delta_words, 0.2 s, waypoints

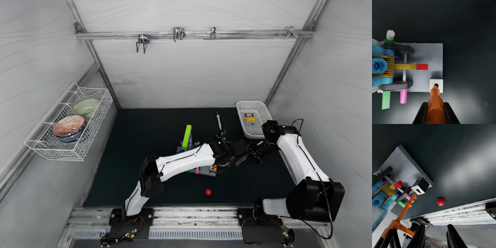R 281 684 344, -48 88 1, 61 34 -72, 23. L 142 673 355, 7 87 48, 98 1 -18, 19. Camera 862, -1 76 65, 100 1 0

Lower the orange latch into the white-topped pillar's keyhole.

R right 0 tipaway 0 open 1 L right 1 up 2 tipright 1 close 19
